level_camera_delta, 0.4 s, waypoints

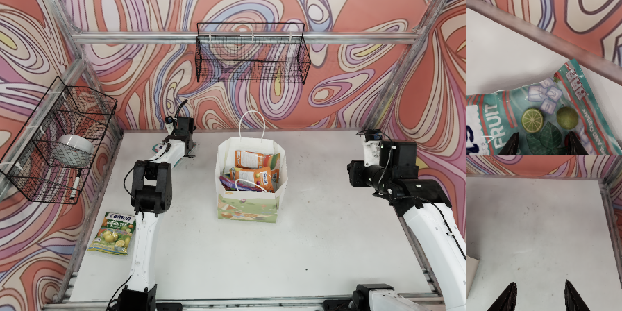R 358 606 457, 0 65 76, 100 -1 1, 39. L -248 836 759, -40 67 62, 85 0 53, 39. Camera 880, 0 77 64, 100 0 0

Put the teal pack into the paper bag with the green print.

R500500500500500500501 L504518481487520495501
